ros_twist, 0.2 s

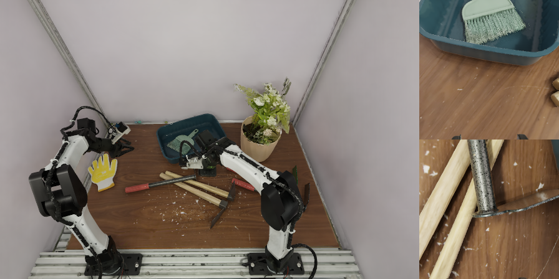R 330 -28 140, 22 32 -92, 97 1 24, 40. L 442 306 172, 44 -62 -65, -81 -58 1, 35. Camera -127 -70 883, 65 1 -76, 0 -100 -1

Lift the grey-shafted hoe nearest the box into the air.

right_twist: {linear: {x: -0.007, y: 0.084, z: -0.037}, angular: {x: 0.04, y: 0.05, z: 0.12}}
right_gripper: {position: 0.040}
left_twist: {linear: {x: 0.000, y: 0.000, z: 0.000}, angular: {x: 0.00, y: 0.00, z: 0.00}}
left_gripper: {position: 0.036}
